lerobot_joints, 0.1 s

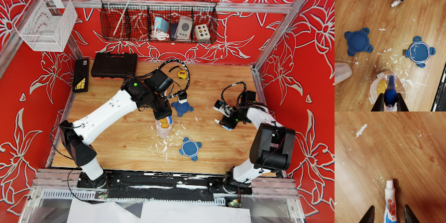R joints -9 94 56 -43 -22 -64, 317 -297 48, 23 35 -91, 83 -56 0, 39. L joints -47 100 102 -68 12 23, 258 -9 224, 13 -44 -89, -95 -32 1, 15. Camera -112 -10 908, 48 1 -88, 4 -100 1
{"right_j1.pos": -9.4, "right_j2.pos": 94.4, "right_j3.pos": 56.4, "right_j4.pos": -42.5, "right_j5.pos": -22.3, "right_j6.pos": -64.2, "right_grip.pos": 42, "left_j1.pos": -46.7, "left_j2.pos": 99.6, "left_j3.pos": 101.5, "left_j4.pos": -67.9, "left_j5.pos": 12.4, "left_j6.pos": 23.1, "left_grip.pos": 16}

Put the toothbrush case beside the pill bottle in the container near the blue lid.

{"right_j1.pos": -9.4, "right_j2.pos": 94.4, "right_j3.pos": 56.4, "right_j4.pos": -42.5, "right_j5.pos": -22.3, "right_j6.pos": -64.2, "right_grip.pos": 40, "left_j1.pos": -46.1, "left_j2.pos": 98.8, "left_j3.pos": 102.9, "left_j4.pos": -70.3, "left_j5.pos": 12.6, "left_j6.pos": 23.7, "left_grip.pos": 0}
